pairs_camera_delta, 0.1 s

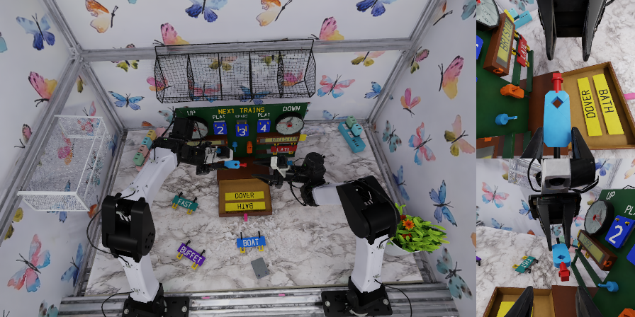R 60 36 892, -99 -11 5, 12 -94 33, 43. L -45 17 897, 78 21 59, -4 96 -28, 26. Camera 945, -2 -57 -82

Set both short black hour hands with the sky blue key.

R: position x=+0 y=+1 z=+2 rotation rx=+0.8 ry=-0.7 rz=-1.0 grip=+1 | L: position x=+3 y=+6 z=-3 rotation rx=-2.2 ry=+1.4 rz=+0.3 grip=-11
